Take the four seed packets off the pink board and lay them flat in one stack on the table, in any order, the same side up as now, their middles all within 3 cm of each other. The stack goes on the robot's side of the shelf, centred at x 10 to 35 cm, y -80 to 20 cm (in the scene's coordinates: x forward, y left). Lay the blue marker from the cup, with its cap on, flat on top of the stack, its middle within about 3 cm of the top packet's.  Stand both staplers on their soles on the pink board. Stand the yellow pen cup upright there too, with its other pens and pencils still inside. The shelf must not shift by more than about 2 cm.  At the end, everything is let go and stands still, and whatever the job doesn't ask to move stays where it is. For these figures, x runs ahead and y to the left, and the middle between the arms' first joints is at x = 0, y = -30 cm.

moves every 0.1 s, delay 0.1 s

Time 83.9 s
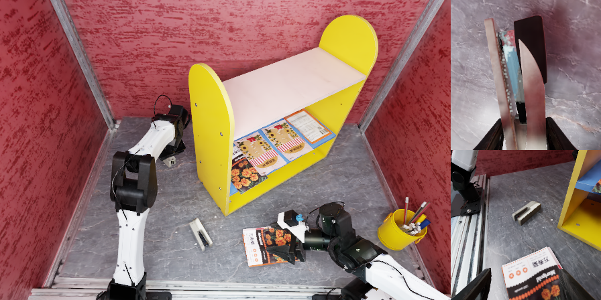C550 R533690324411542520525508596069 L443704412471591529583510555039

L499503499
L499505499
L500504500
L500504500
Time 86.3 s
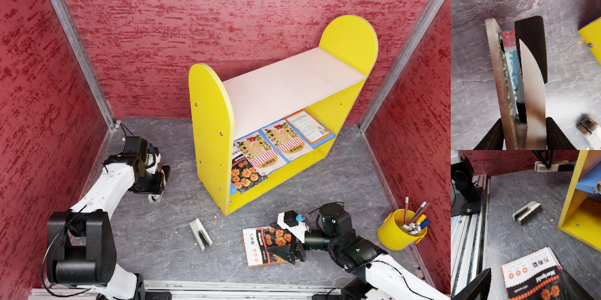C550 R533689324411541519523504597069 L442697366517593531598488482039

R495495493523487502500 L521492451500532483490
R496497492525486502505 L525492451500532482490
R496499492525486502505 L529492451500532481490
R496499491525485502500 L535492453499532480490
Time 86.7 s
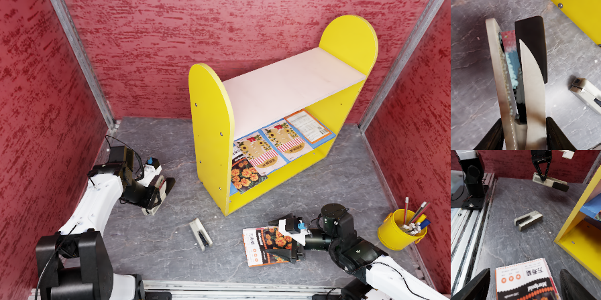C550 R531687323408535517511482598073 L444695353531592524588481458039

R495498491525485502500 L538492454499531480490
R495498491525485502500 L544492455499530479490
R496500491525485502500 L547491456499529479490
R497501491525486502500 L553491459499528479490
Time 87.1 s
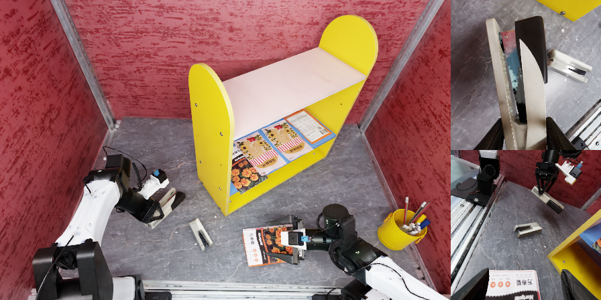C550 R530683321405528511498457590073 L450695341543589512572474436039

R497502490524486502500 L557490461498528478490
R498503492517490501500 L546491471497520480490
R498503492517490501500 L546490472496517481490
R498503492517489501500 L549491472496518481490
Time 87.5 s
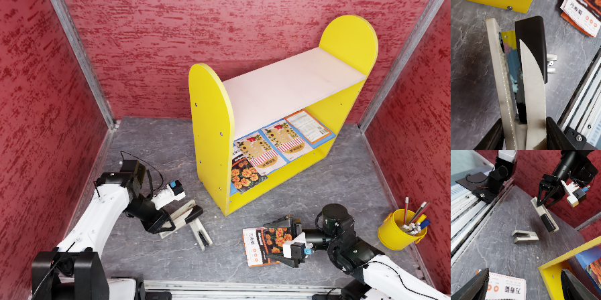C550 R529682319403525505489439579073 L460694334551586501552470420039

R498504494514491500500 L544492474496515482490
R498503493516490500505 L547490474495516481490
R497500493518490501505 L549489474495516480490
R498499495515491501500 L544490477495514482490
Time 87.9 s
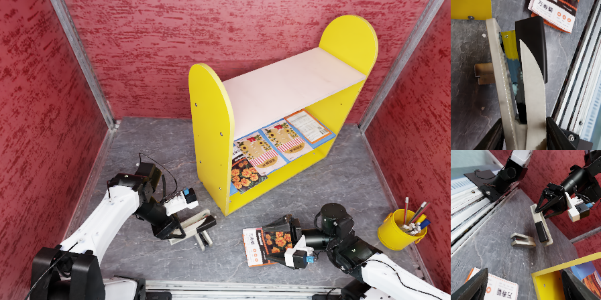C550 R528683318403525500482428567078 L471694328554584490535467412039

R496497496516491502500 L547490475493515481490
R494497496517490502500 L548491474492516481490
R494497496514492501500 L542492477491513483490
R488499496512493501500 L545491475491515483490
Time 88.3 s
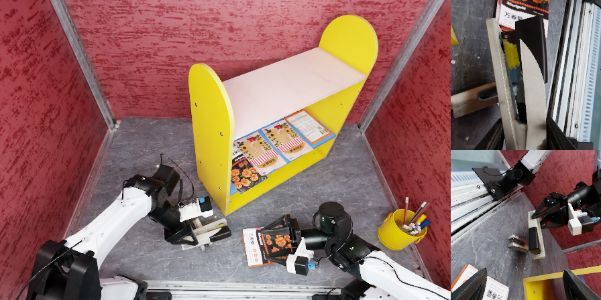C550 R527682317403524496478418553078 L482693322556580479514466407039

R481501496510493501500 L546489474491515482490
R482503498508495501500 L541488478491513483490
R477504503506499501494 L532486484491508485490
R475503505505502501494 L521485491491502486490
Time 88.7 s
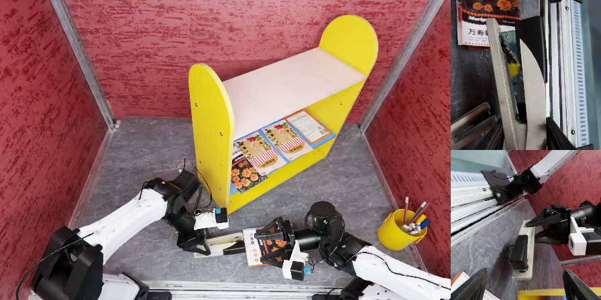C550 R522683315404524489474415545076 L490695317555578469499464407039

R473503506504503501500 L516484495492500487490
R481501509502504501500 L515485493492500488490
R483498510502505502495 L514485492491500488490
R484498508501505502495 L514485492491500488490
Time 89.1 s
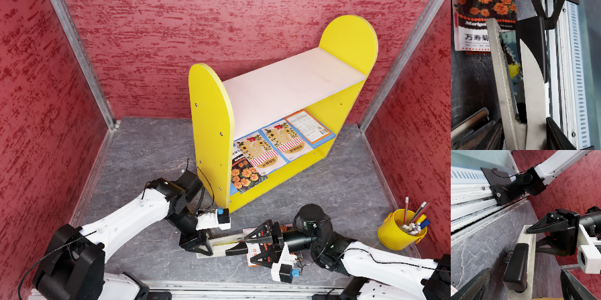C550 R516685315404524489473413542070 L491694317556577470498465406039

R484500506500504501500 L513486492492500489490
R486501506500504500500 L511487493493500490490
R488500507500504500500 L509489494494500492490
R488501506499503500500 L507491496495500493490
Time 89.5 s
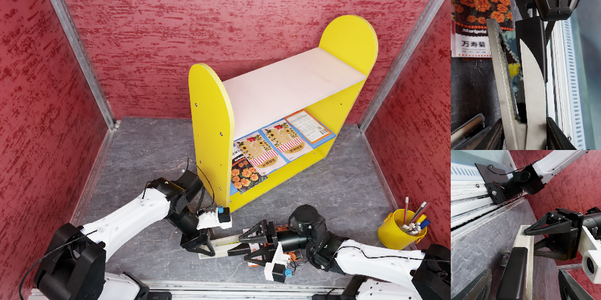C550 R512685315403524490474413541068 L493693316560573467497461408039

R489503505499503500500 L505493497496500495490
R489504504498503500500 L503495497497500497490
R491502503499503500500 L501497498
R494500504499503500500
